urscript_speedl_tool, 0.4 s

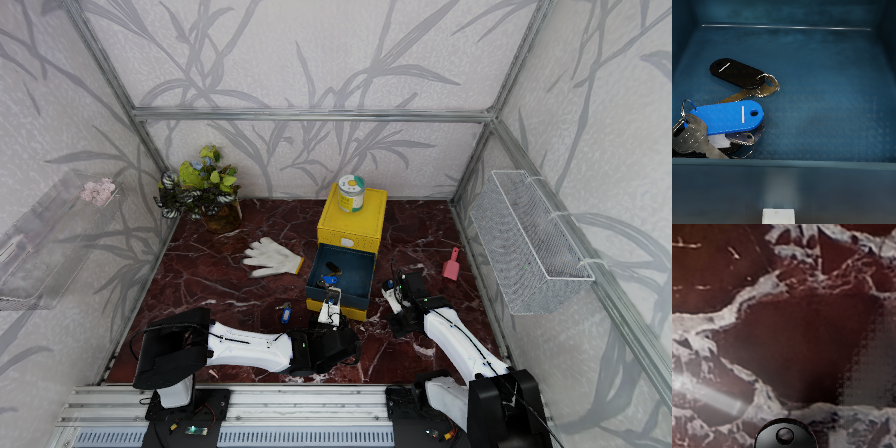R 191 846 323, -11 96 25, 90 -1 43, 20. L 2 772 342, 18 39 90, 98 1 -20, 12. Camera 887, 1 77 64, 100 -1 0

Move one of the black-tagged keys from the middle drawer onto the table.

speedl(in_tool([0.001, 0.000, 0.000, 0.00, 0.01, 0.00]), a=5) # right
rq_move(157) # right
speedl(in_tool([0.000, 0.000, 0.000, 0.00, 0.00, 0.00]), a=5) # left
rq_move(255) # left
